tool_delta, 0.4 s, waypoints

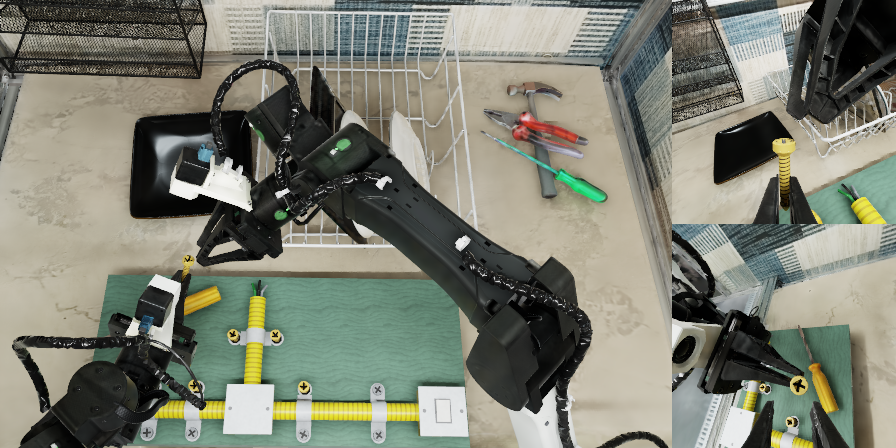R -140 657 266, -79 51 -35, -13 41 90, 27. L -180 701 236, 28 13 95, 93 19 -30, 7. Camera 881, 2 91 42, 100 -2 0

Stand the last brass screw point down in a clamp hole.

R498501502500499501501 L503500500500501499493
